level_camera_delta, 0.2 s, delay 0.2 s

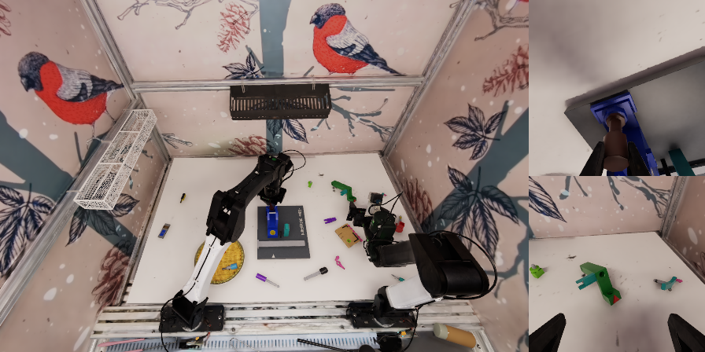R 382 778 487, 11 29 95, 99 0 -12, 89. L 19 811 519, 0 100 0, 93 0 -38, 20. Camera 883, -1 77 64, 100 1 0

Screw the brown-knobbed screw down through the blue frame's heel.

R500500500500500500500 L500500500500500500511
